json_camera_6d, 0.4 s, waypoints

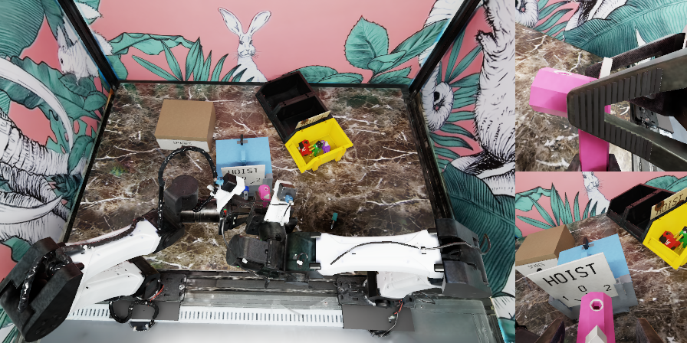R 22 64 715, -10 -67 74, 95 16 27, 49. L -10 101 749, 98 5 21, 12 67 -73, 18. Camera 875, 0 -47 -88
{"right": {"position": [0.022, 0.064, 0.715], "rotation": [0.303, -0.728, -0.615, 0.948, 0.164, 0.272], "gripper": 0.049}, "left": {"position": [-0.010, 0.101, 0.749], "rotation": [0.173, -0.740, -0.650, 0.123, 0.671, -0.731], "gripper": 0.018}}

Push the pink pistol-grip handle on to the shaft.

{"right": {"position": [0.018, 0.064, 0.725], "rotation": [0.308, -0.751, -0.584, 0.942, 0.156, 0.297], "gripper": 0.050}, "left": {"position": [-0.010, 0.101, 0.749], "rotation": [0.172, -0.741, -0.649, 0.124, 0.669, -0.732], "gripper": 0.000}}
